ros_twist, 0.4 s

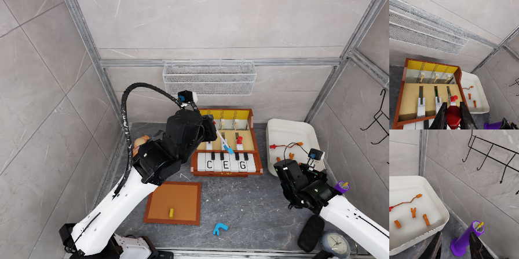R 288 -312 265, 65 -73 -22, -66 -68 31, 35. L 320 94 469, 90 -35 -26, -20 -86 46, 17. Camera -102 92 877, 67 7 -73, 8 -100 -2

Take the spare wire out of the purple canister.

right_twist: {linear: {x: -0.033, y: -0.083, z: -0.050}, angular: {x: 0.35, y: -0.11, z: -0.31}}
right_gripper: {position: 0.036}
left_twist: {linear: {x: -0.002, y: -0.013, z: 0.005}, angular: {x: 0.32, y: -0.19, z: -0.26}}
left_gripper: {position: 0.000}
